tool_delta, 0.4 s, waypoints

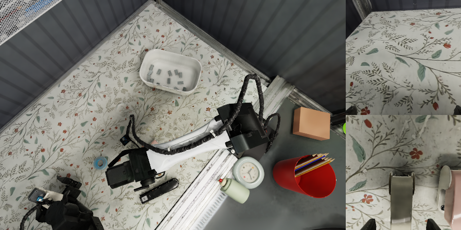R -89 703 27, -10 99 13, 72 -2 69, 45. L -421 698 -78, -84 39 37, 45 16 88, 96. Camera 760, 0 96 27, 100 0 0

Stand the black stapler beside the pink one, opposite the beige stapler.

R469495464510502458502 L500500500
